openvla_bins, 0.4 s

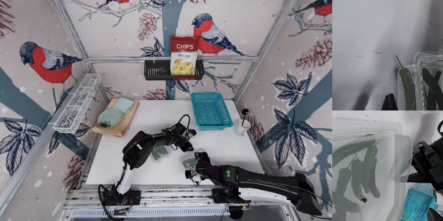R 189 299 789, -24 -5 97, -26 -96 -11, 90. L 172 260 902, 74 53 41, 31 27 -91, 0. Camera 898, 0 -64 -77

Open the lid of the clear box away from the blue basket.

126 112 113 128 127 127 238 128 130 126 111 133 124 0
